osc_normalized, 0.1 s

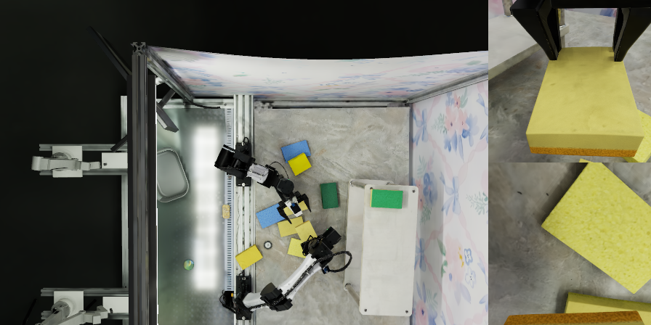R 297 -37 132, 3 -11 -99, -91 -41 1, 56. L 240 91 132, 52 -83 -20, -85 -53 -2, 92. Camera 5 357 2005, 0 -2 -100, 100 0 0

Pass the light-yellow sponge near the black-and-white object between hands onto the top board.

[0.000, 0.000, 0.000, 0.000, 0.000, 0.000, 0.67, 0.010, -0.027, 0.000, 0.009, 0.009, -0.022, -1.00]
